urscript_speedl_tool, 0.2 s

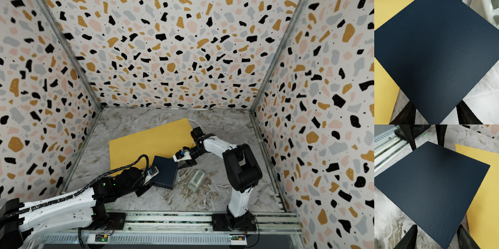R -35 784 379, -79 56 -26, -41 -17 89, 50. L -169 790 295, 46 73 51, 58 19 -80, 50. Camera 879, 2 77 63, 100 -2 0

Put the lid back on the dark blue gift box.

speedl(in_tool([-0.014, 0.013, 0.010, 0.13, -0.03, 0.17]), a=5) # right
rq_move(119) # right
speedl(in_tool([-0.026, -0.011, 0.024, -0.15, -0.09, -0.13]), a=5) # left
rq_move(119) # left
